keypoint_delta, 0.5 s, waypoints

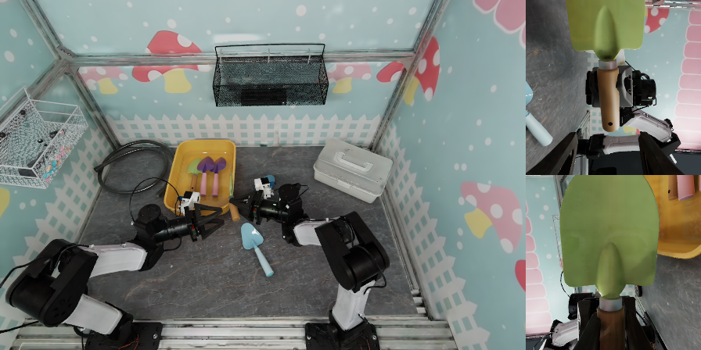R -88 714 456, -97 6 25, 5 100 -7, 22. L -133 708 402, 95 4 30, 2 -100 4, 57. Camera 887, 0 78 62, 100 0 0

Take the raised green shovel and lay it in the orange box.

R497492498500510494496466499 L500494498502490491505499494
